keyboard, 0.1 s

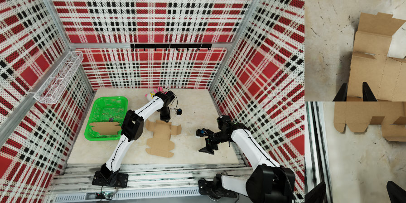R 305 727 306, -57 82 8, 16 1 99, 86. L 123 773 500, 27 96 -3, -2 -2 -100, 22. Camera 855, 1 75 66, 100 -2 0

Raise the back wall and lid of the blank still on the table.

R> a16 f4 w6 i1 e2 l1 L> a5 r2 s4 k4 q8 j1 x3
